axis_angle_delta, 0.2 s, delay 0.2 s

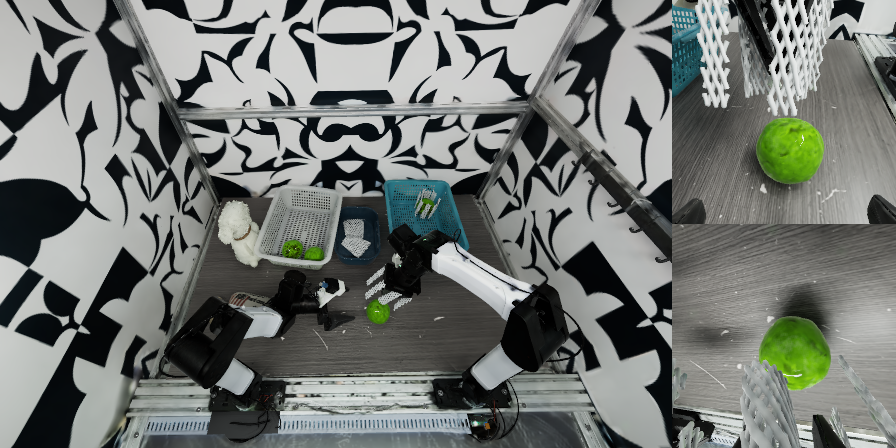R 238 -94 133, -5 31 -95, -21 -93 -29, 32. L 220 29 104, 12 -95 -28, -99 -14 5, 87. Camera -127 63 907, 63 0 -78, -1 -100 0

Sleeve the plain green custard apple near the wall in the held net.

right position: 0.0 0.0 -0.1; rotation: -0.98 0.19 -0.10 0.2; gripper: 3.3
left position: 0.5 -0.3 3.6; rotation: -0.80 -0.59 -0.10 5.2; gripper: 8.8
